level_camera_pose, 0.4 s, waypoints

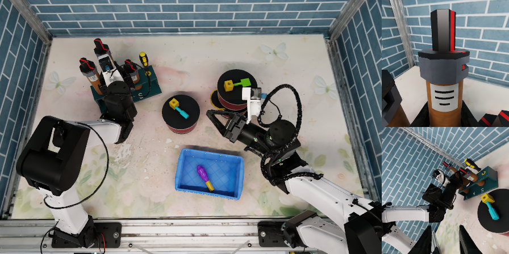R 51 626 288, -85 1 53, 28 85 44, 34. L -266 701 490, -40 7 91, 92 -1 40, 37. Camera 845, -1 93 37, 100 1 0
R513657322415501553528585544034 L433675372460507591592499540037

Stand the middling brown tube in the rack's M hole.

L435679372462502593593501538026
